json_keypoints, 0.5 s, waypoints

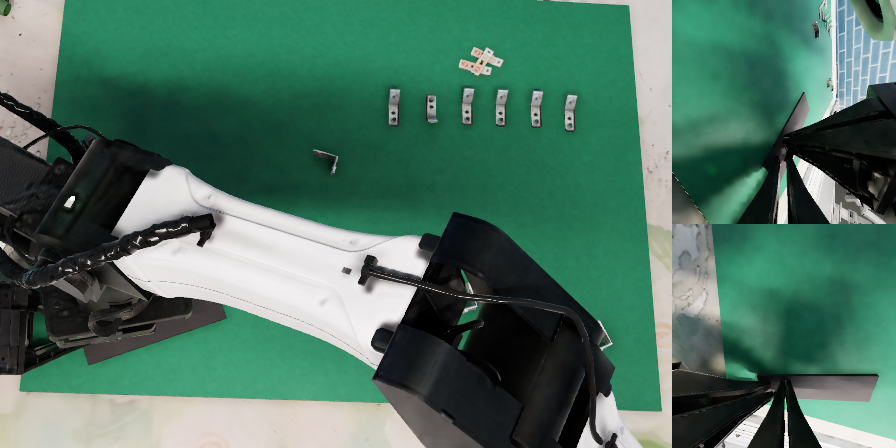R 209 105 23, -2 11 -99, 19 -98 -11, 1. L 198 132 19, 8 -85 -52, -19 -52 83, 6. Camera 1 -3 854, 32 -8 -94, -4 -100 7
{"right": {"points": [211.4, 92.0, 141.9, 207.4, 114.8, 23.7, 211.3, 94.6, 21.5]}, "left": {"points": [187.5, 234.5, 80.7, 195.1, 125.5, 29.4, 200.0, 139.2, 7.7]}}

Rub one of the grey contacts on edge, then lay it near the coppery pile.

{"right": {"points": [231.9, 35.2, 139.2, 225.0, 54.4, 20.6, 228.7, 34.9, 18.9]}, "left": {"points": [177.0, 237.6, 69.4, 183.6, 133.7, 8.1, 186.8, 150.1, -13.3]}}
